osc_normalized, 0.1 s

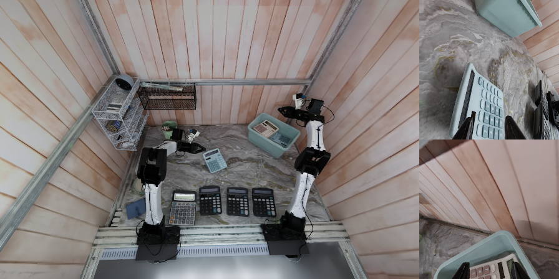R 632 -411 255, 77 57 -31, 41 -80 -44, 38. L 449 91 101, 10 -93 -37, -61 -35 71, 30. Camera -120 66 893, 63 -2 -78, -3 -100 0

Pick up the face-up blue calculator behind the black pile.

[0.000, 0.000, 0.000, 0.000, 0.000, 0.000, 0.13, 0.007, 0.016, -0.041, 0.007, -0.011, 0.017, 0.04]
